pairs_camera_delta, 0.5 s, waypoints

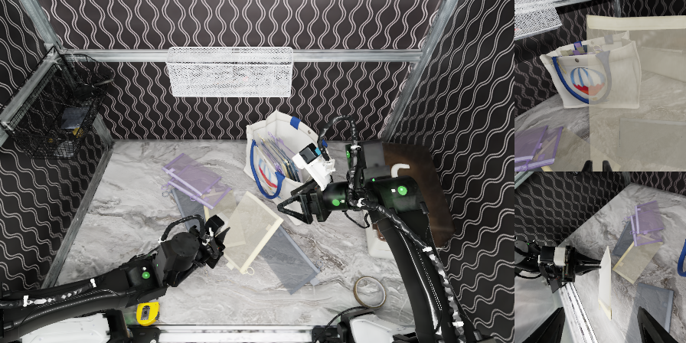R 74 65 643, -82 13 56, 50 -32 80, 70. L -87 154 764, 54 -37 76, 75 63 -22, 11. Camera 885, 0 -63 -78

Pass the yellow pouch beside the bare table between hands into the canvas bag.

R: rotation rx=+0.0 ry=+0.0 rz=+0.1 grip=+1 | L: position x=+1 y=-18 z=-15 rotation rx=+2.3 ry=+2.6 rz=-4.8 grip=-11
